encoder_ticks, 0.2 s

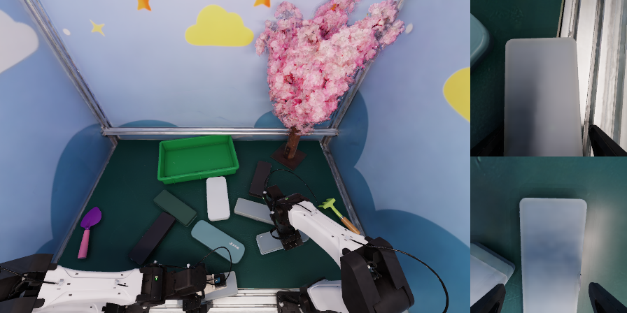R joints 25 81 49 -58 15 96, 213 -259 54, 8 -24 -97, -96 -28 -1, 85. L joints -81 76 28 -11 0 0, 42 19 20, 8 -51 -86, -99 -15 0, 85. Camera -58 -57 808, 65 -2 -76, -1 -100 1
2331,2969,2601,1387,2218,3140,85,1127,2914,2371,1928,2053,2043,85

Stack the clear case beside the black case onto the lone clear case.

2257,2903,2615,1362,2207,2913,82,1128,2923,2351,1939,2042,2031,50
